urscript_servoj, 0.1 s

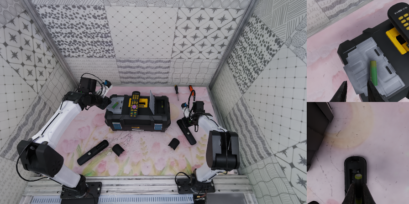R joints -5 93 55 -26 -12 -24, 371 -301 67, 43 17 -89, 37 -93 -1, 9. L joints -14 94 91 -48 7 19, 422 187 238, 55 -27 -79, -53 -84 -8, 29. Camera -86 -51 896, 60 -4 -80, -3 -100 2
servoj([-0.0928, 1.6305, 0.9641, -0.4474, -0.2123, -0.4186]) # right
rq_move(230) # right
servoj([-0.2393, 1.6451, 1.5829, -0.8388, 0.1239, 0.3356]) # left
rq_move(176) # left

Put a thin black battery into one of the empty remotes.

servoj([-0.0857, 1.6384, 0.9512, -0.4280, -0.2079, -0.4127]) # right
rq_move(255) # right
rq_move(177) # left
